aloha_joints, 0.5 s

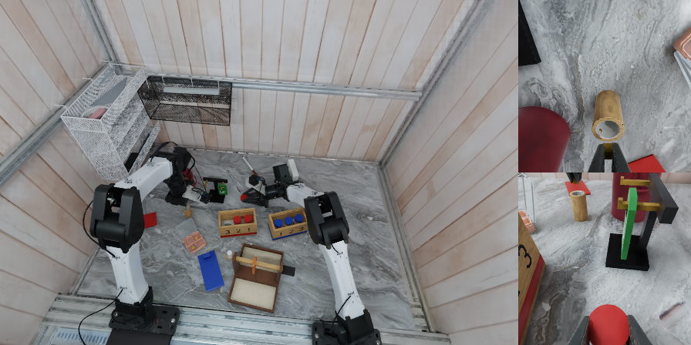R joints 23 146 105 -11 -62 -49, 452 50 44, -8 93 -36, 100 9 0, 29. L joints -4 113 90 -66 0 93, 375 274 85, 1 0 -100, -99 14 -1, 8. Camera -106 -41 880, 64 4 -77, 9 -100 2
[-0.076, 1.980, 1.573, -1.147, 0.002, 1.630, 0.08, 0.408, 2.541, 1.832, -0.189, -1.081, -0.848, 0.31]

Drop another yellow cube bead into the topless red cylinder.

[-0.080, 1.990, 1.548, -1.116, 0.001, 1.629, 0.00, 0.409, 2.560, 1.835, -0.182, -1.076, -0.851, 0.19]
